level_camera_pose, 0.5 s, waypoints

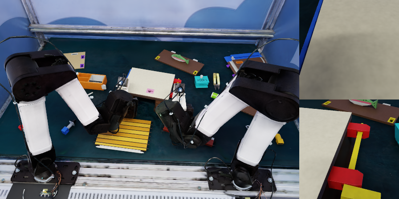R 98 619 548, 4 32 95, 100 0 -5, 0. L -89 648 596, 19 39 90, 98 3 -22, 68. Camera 686, 0 74 68, 100 0 0
R524655387504532595600500495000 L478662399519539590598503478068

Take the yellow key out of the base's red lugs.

R525655388505531595600499495000 L479662399522539589597500476068
